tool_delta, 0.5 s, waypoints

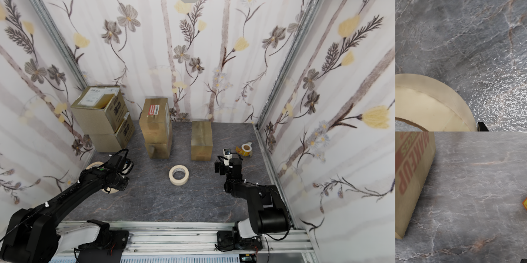R 186 804 491, -9 48 87, 99 -7 14, 95. L -374 814 351, -14 95 29, 95 21 -25, 24. Camera 883, 2 75 67, 100 -3 0

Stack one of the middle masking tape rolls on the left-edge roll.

R500500500 L516439501491507513476
